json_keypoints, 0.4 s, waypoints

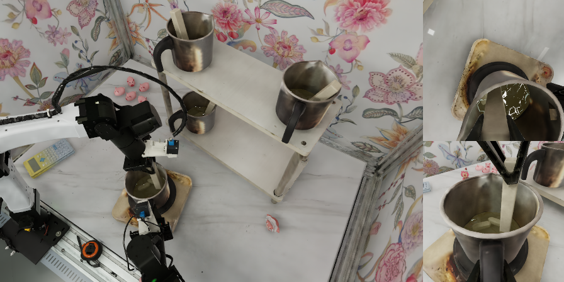R 188 -21 126, 68 67 -31, 70 -71 1, 18. L 278 34 178, 9 -27 -96, -84 -53 7, 23. Camera 51 -301 880, 47 28 -84, 51 -86 0
{"right": {"points": [106.1, -100.4, 162.9, 174.4, -7.2, 125.6, 200.9, -34.0, 125.9]}, "left": {"points": [267.4, 67.1, 292.9, 260.1, 22.8, 179.6, 296.3, 45.6, 176.5]}}

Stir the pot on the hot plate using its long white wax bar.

{"right": {"points": [106.1, -100.5, 162.8, 180.6, -13.4, 125.7, 194.6, -27.6, 125.9]}, "left": {"points": [239.8, 96.6, 285.7, 242.3, 62.9, 170.1, 259.1, 73.6, 169.1]}}
